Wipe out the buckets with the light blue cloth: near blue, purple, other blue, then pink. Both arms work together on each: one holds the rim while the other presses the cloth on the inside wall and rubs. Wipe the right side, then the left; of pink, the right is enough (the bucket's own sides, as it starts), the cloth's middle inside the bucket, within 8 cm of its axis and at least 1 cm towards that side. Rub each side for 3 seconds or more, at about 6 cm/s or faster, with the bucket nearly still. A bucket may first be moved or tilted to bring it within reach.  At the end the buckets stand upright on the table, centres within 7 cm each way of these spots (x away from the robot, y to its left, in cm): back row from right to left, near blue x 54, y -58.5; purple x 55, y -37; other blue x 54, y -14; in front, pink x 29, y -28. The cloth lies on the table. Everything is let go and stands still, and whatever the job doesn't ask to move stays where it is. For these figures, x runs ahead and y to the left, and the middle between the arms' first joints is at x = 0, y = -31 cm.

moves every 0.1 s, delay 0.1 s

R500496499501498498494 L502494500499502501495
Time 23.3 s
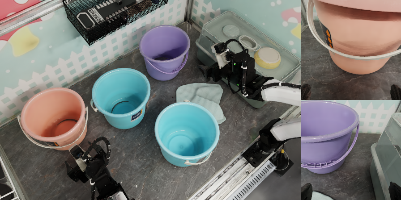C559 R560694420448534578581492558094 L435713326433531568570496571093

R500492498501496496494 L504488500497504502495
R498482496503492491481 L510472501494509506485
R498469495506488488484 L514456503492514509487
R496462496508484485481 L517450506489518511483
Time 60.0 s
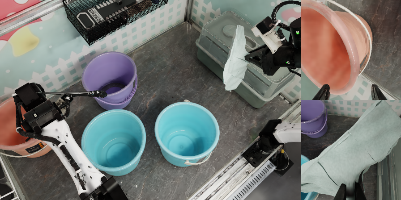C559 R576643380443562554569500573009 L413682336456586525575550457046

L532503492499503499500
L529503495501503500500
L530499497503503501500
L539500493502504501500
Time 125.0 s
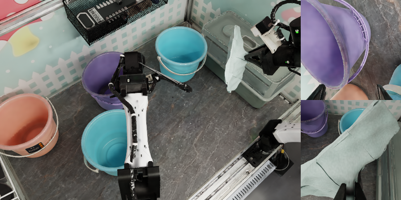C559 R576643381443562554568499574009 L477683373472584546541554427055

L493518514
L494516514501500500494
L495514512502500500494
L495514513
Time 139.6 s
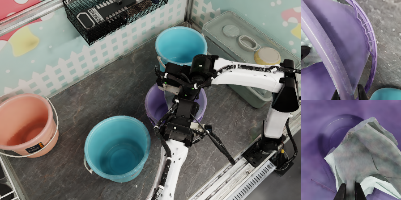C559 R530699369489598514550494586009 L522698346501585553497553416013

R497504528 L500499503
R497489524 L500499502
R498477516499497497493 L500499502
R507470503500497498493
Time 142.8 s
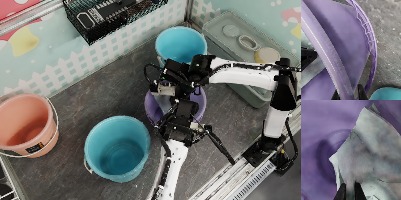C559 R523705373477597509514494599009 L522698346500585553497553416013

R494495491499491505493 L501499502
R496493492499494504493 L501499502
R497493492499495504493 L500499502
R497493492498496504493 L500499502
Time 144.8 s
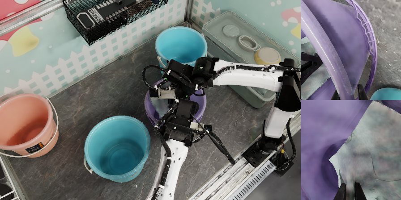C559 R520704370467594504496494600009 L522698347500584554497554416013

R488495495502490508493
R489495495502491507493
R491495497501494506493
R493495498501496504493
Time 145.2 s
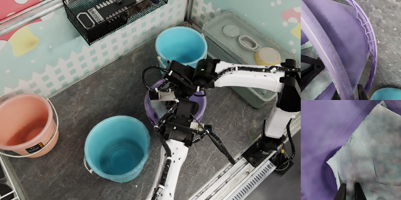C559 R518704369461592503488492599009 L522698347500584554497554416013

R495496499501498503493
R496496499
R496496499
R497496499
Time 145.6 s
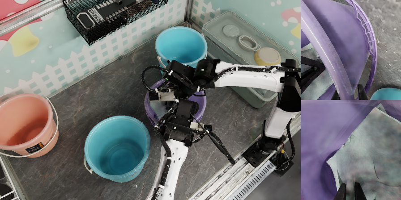C559 R517704369460592502486491599009 L522698347500584554497554416013

R497497499
R498498499
R498499499
hold
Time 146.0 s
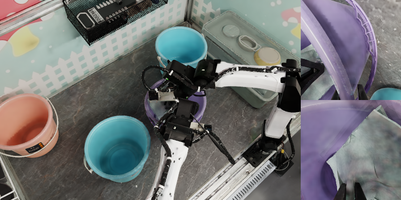C559 R516703369459591503486491599009 L522698347500584554497554416013

hold
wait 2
R502494490
R503487479
R500475482
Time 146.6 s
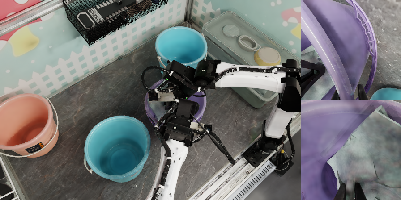C559 R516702367458591502484490598009 L522698347500584554497554416013

R499467491
R491469512500503499493
R486479524500503498493
R492508529499503495493
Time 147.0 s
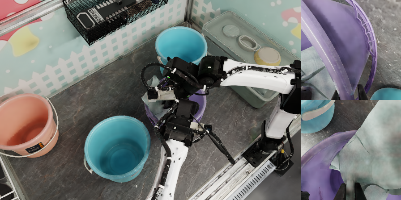C559 R513690364453588502483489598009 L522698347500584554497554416013

R499532532498502492493
R507545518498501492493
R506548505499500494493
R508538489500500496493
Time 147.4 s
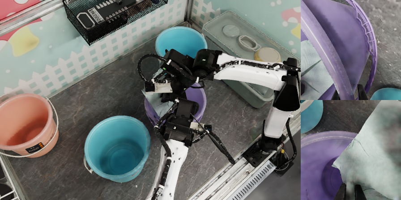C559 R512695370456590502485491598009 L522698347500584554497554416013

R508520479
R507492479
R506471483502502503493
R498465499501504502493
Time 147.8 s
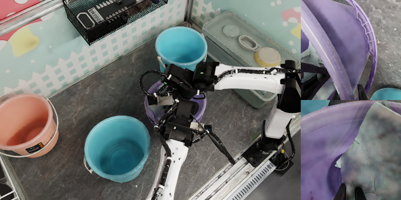C559 R516702363459591500482492598009 L522698347500584554497554416013

R491466511501504500493
R487480524500504499493
R489503532499503495493
R500532531498503492493
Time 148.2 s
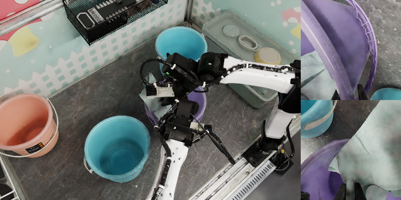C559 R511688365452588502484488598009 L522698347500584554497554416013

R505544524499502492493
R507543504500500494493
R506538491500500497493
R508518482
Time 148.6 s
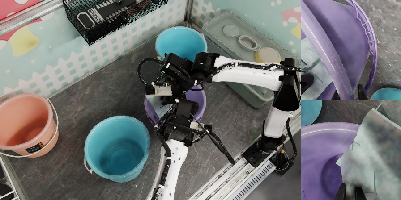C559 R513699370458591501485492598009 L522698347500584554497554416013

R511498476
R503472484502502503493
R500463494502503502493
R492469512501504500493
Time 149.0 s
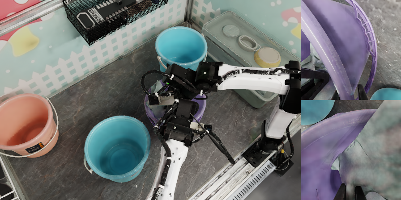C559 R516700363458591500482492598009 L522698347500584554497554416013

R487478523501504498493
R491503530500504495493
R497526535499503492493
R506542522498502492493
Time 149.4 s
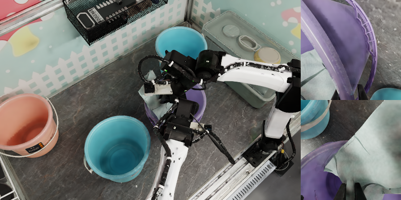C559 R510688366452588503484488598009 L522698347500584554497554416013

R507546509499500494493
R508540492500500496493
R508523481
R508496479
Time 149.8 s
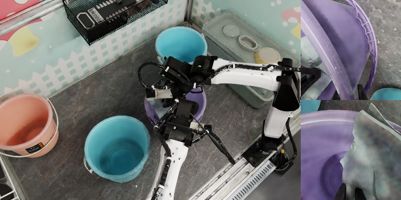C559 R514701370460591501485492599009 L522698347500584554497554416013

R506474480502502503493
R499465496501503502493
R493465508501504500493
R488477523501504499493
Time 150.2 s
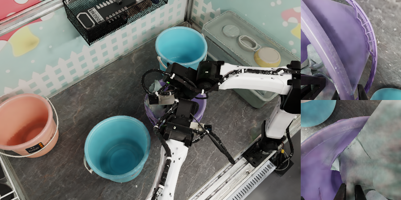C559 R515695362456590501482490598009 L522698347500584554497554416013

R489498531500504496493
R498528532499503492493
R504543527498502492493
R507544508499500494493
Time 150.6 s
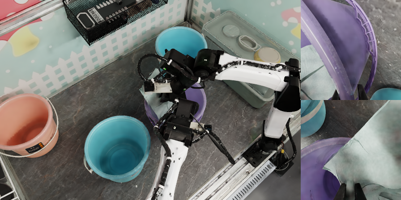C559 R511691369454589503485489598009 L522698347500584554497554416013

R506542495499500496493
R507522483
R510503476
R505476481502502503493
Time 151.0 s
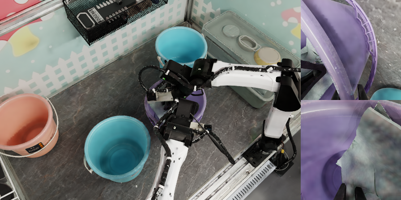C559 R515704367461592500483493598009 L522698347500584554497554416013

R502465490502503502493
R494468509501504500493
R487473521501504498493
R497470521499509501493
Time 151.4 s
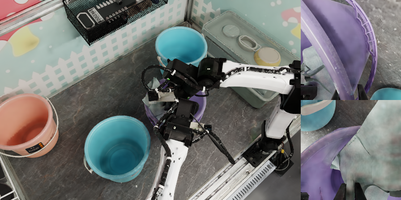C559 R514692363454589501483490598009 L522698347500584554497554416013

R509469519497513503493
R521461514496516507493
R522445512496518512493
R521433512497519516493
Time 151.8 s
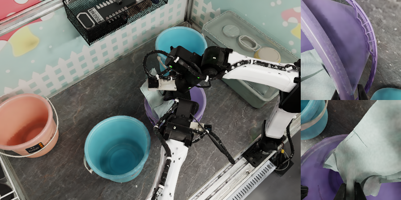C559 R513684367451587504490490599009 L522698347500584554497554416013

R519432513496520516493
R519437514496521515493
R519443515495521514493
R520445515495521514493
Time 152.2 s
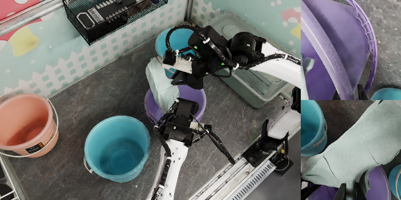C559 R519659369434575511509493599009 L522698347500584554497554416013

R521443516495522514493
R515460514497517510493
R510479512497512505493
R506497510498509500493
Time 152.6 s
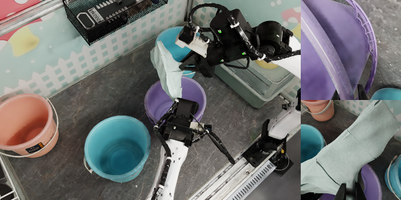C559 R524643371426565519523499597009 L522698347500584554497554416013

R503503510498507498493
R501502510499506499493
R500501509500505499493
R499500508500504499493
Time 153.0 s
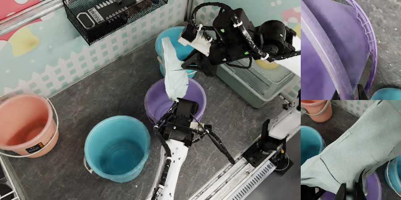C559 R526642371427565521528501596009 L522698347500584554497554416013

R498501506
R498503504
R499504502
R499503501
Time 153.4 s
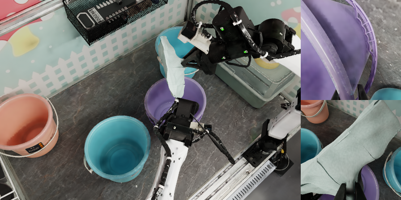C559 R525642373427565523530500595009 L522698347500584554497554416013

hold
hold
hold
hold
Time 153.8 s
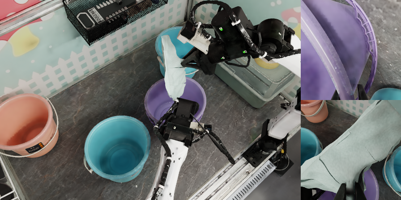C559 R525642373428566523531500595009 L522698347500584554497554416013

hold
hold
hold
hold
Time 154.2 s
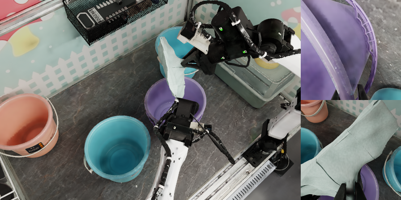C559 R525642373428566523531500595009 L522698347500584554497554416013

hold
hold
hold
hold
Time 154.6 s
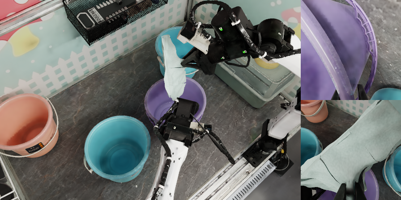C559 R525642373428566523531500595009 L522698347500584554497554416013

hold
hold
hold
hold
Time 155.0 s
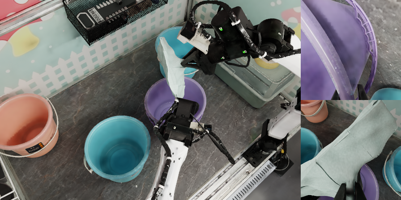C559 R525642373428566523531500595009 L522698347500584554497554416013

hold
hold
hold
hold
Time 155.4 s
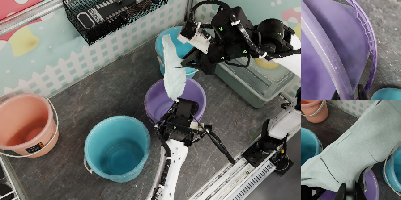C559 R525642373428566523531500595009 L522698347500584554497554416013

hold
hold
hold
hold
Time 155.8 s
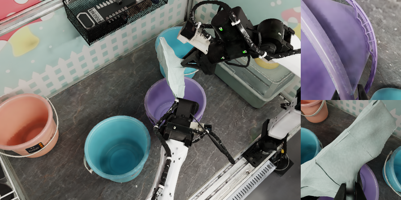C559 R525642373428566523531500595009 L522698347500584554497554416013

hold
hold
hold
hold
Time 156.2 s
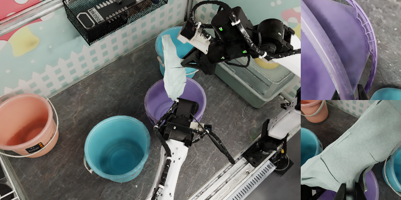C559 R525642373428566523531500595009 L522698347500584554497554416013

hold
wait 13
L500498500
L500496500
L500490501
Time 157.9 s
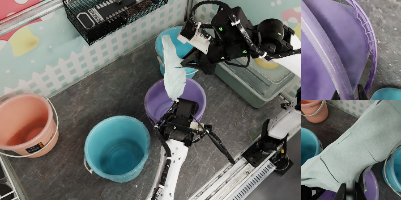C559 R525643373428566523531500595009 L522698347500584554497554416013

L499483502
L494478508501499500490
L488478512500498500490
L477484517499496501490
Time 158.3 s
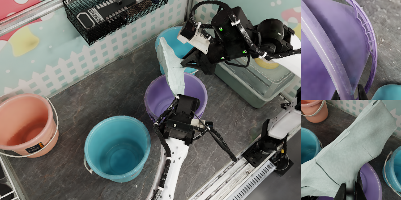C559 R525643373428566523531500595009 L521691348501583556498556417013

L468491520497495501490
L474500513496496501490
L473504513496496501490
L471506514497496501490
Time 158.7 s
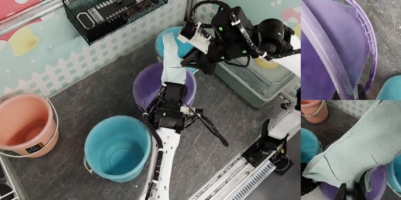C559 R525642374428565523531500595009 L513686354497582556503557418013

L470505517497496500490
L464505520498495500490
L464504521499495500490
L467504520499496500490
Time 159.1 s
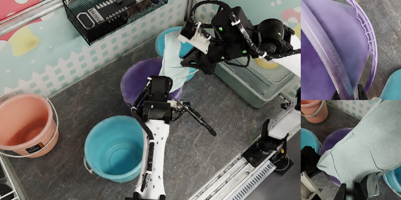C559 R525642374428565523531500595009 L501686359492584554509555417013

L467504522
L467505525499498499490
L470505525
L472506528
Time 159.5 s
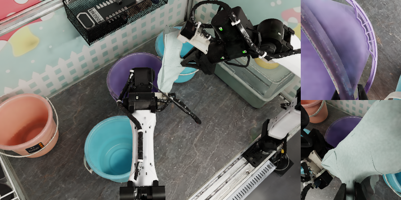C559 R525642374428565523531500595009 L491686365489584554513555417013

L474506531
L478506530
L481509531498503499490
L483513530497504499490
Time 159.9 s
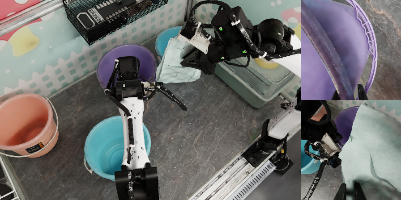C559 R525642374428565523531500595009 L480686377488583555515556419013

L488516530497506499490
L492520528496506499490
L497524519496506498490
L500525513496505498490
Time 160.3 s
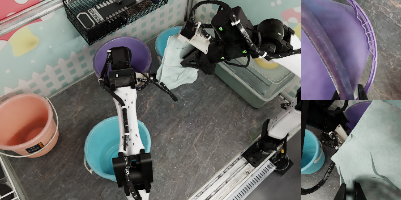C559 R525642374428565523531500595009 L475688388489582556511557419013

L502525504495504498490
L501522502497503498490
L500519502
L500519502
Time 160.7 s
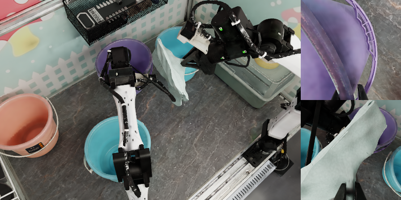C559 R525642373428566523531500595009 L475694390492584553510554416013

L500511502
L499503504503501499490
L499504501
L500504499
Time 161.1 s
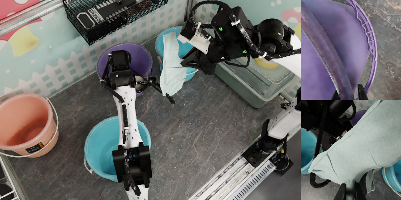C559 R525643373428566523531500595009 L475698390492585553509553416013

L500504497500501499514
L500504497499501499513
L500504496499501499511
L500503494
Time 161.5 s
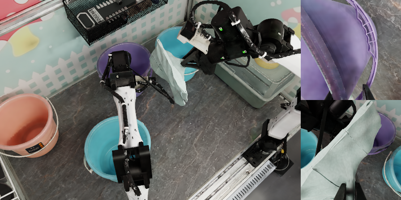C559 R525643373428566523531500595009 L475698391492583555509555417024

L500505493497500499500
L501504493
L500503497498500499500
L500503501499500499500
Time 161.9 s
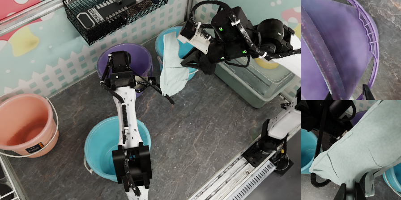C559 R525643373428566523531500595009 L475698391492583555509556417025

L500503502
L499502505501500500500
L499503508
L499503509
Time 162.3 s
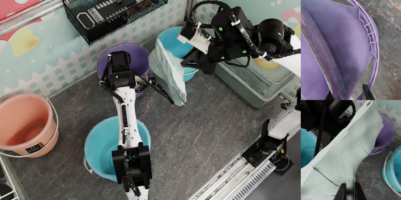C559 R525643373428566523531500595009 L475698391493583555509556417025

L499503509502500500517
L499508507500500500517
L499513505499500500510
L499514505
